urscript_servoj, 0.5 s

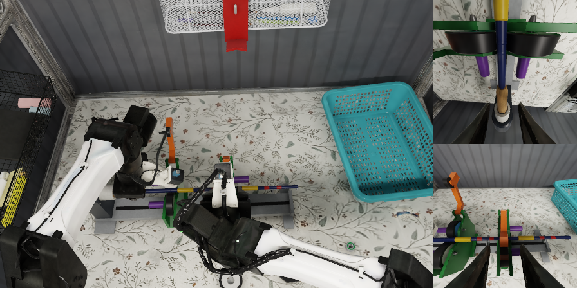R joints 62 102 77 -28 50 45, 311 24 192, 85 0 -53, 1 -100 2, 47. L joints -15 105 95 -80 -11 73, 336 250 165, 5 18 -98, -100 -3 -5, 42. Camera -16 -7 924, 53 7 -85, 2 -100 -7
servoj([1.0769, 1.7874, 1.3525, -0.4912, 0.8753, 0.7788]) # right
rq_move(122) # right
servoj([-0.2583, 1.8311, 1.6496, -1.3955, -0.1915, 1.2775]) # left
rq_move(136) # left

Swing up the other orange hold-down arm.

servoj([1.0215, 1.8208, 1.3333, -0.3730, 0.8261, 0.6974]) # right
rq_move(138) # right
servoj([-0.2583, 1.8302, 1.6496, -1.3916, -0.1915, 1.2775]) # left
rq_move(134) # left
